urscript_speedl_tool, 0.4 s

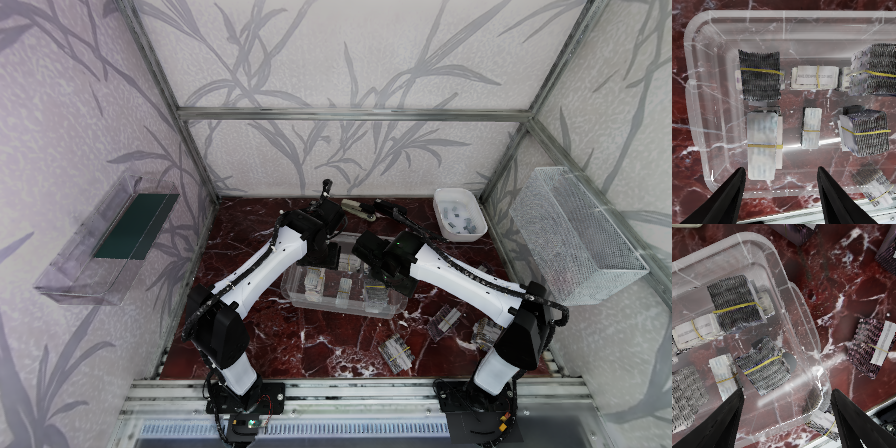R 167 711 384, 19 92 34, 86 1 -50, 75. L -37 697 429, 7 96 27, 99 -3 -15, 65. Camera 883, 1 77 63, 100 -1 0

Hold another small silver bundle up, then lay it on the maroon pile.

speedl(in_tool([0.021, 0.116, 0.023, -0.07, -0.06, 0.21]), a=5) # right
rq_move(49) # right
speedl(in_tool([-0.018, 0.101, 0.057, -0.03, -0.01, 0.05]), a=5) # left
rq_move(77) # left
